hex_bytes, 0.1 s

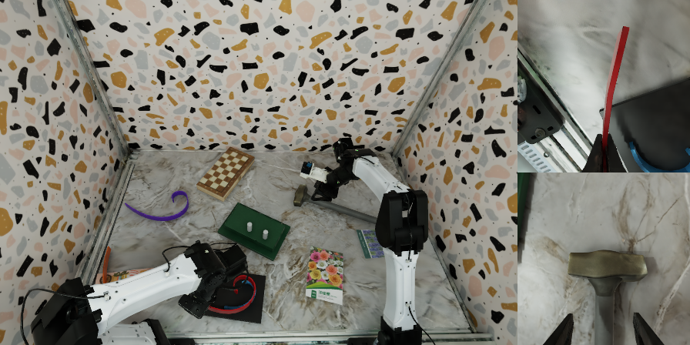R 239 810 613, -43 89 15, 32 0 95, 56. L -126 802 233, -20 98 3, 48 7 87, 3. Camera 882, 3 76 65, 100 -4 0

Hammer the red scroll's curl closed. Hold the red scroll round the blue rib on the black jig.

80080080080080080068E7FA7FF8027FA7FA804FFF
